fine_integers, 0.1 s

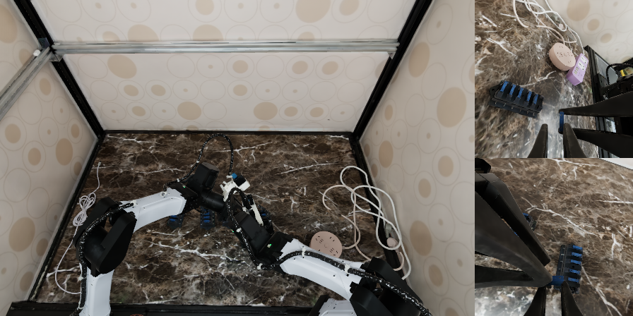R 280 -127 115, 74 3 -68, 18 -97 16, 16. L 304 -105 121, -19 -87 -45, -81 -12 58, 15. Camera -100 -74 929, 62 -1 -79, -2 -100 -1
28014,-12725,11494,27912,3528,12292,1600,30364,-10480,12131,17608,-10648,4102,1508

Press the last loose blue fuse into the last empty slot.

28013,-12246,11671,28113,3655,12467,916,30075,-11129,12168,17531,-10709,4131,1614
